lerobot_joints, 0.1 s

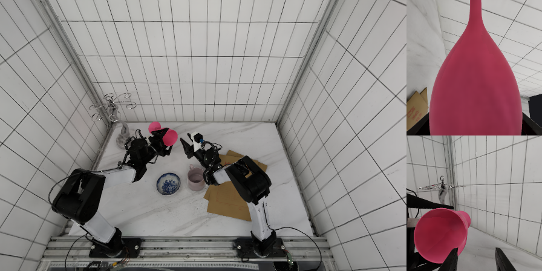R joints 35 118 54 76 -8 4, 432 24 215, 72 67 20, 68 -73 -3, 42. L joints -19 96 45 45 15 -106, 444 110 211, 83 -55 -11, 25 20 95, 82. Camera -126 -59 899, 64 0 -77, 0 -100 0
{"right_j1.pos": 34.6, "right_j2.pos": 118.0, "right_j3.pos": 54.4, "right_j4.pos": 75.7, "right_j5.pos": -7.7, "right_j6.pos": 3.7, "right_grip.pos": 45, "left_j1.pos": -18.8, "left_j2.pos": 95.6, "left_j3.pos": 44.5, "left_j4.pos": 45.1, "left_j5.pos": 15.1, "left_j6.pos": -105.8, "left_grip.pos": 88}

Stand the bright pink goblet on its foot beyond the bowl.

{"right_j1.pos": 35.4, "right_j2.pos": 120.1, "right_j3.pos": 56.4, "right_j4.pos": 79.9, "right_j5.pos": -6.7, "right_j6.pos": 2.4, "right_grip.pos": 45, "left_j1.pos": -19.1, "left_j2.pos": 99.4, "left_j3.pos": 47.0, "left_j4.pos": 47.2, "left_j5.pos": 15.4, "left_j6.pos": -106.1, "left_grip.pos": 44}
